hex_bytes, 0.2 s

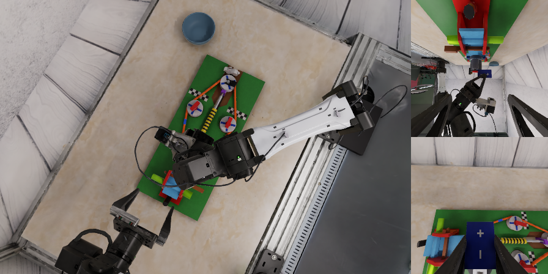R -70 670 68, -58 76 29, 44 -1 90, 40. L -129 631 -81, 37 56 74, -89 0 45, 92. Camera 845, 0 99 13, 100 0 0

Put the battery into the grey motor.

7E18047F0800800800FFF800800800800800800005
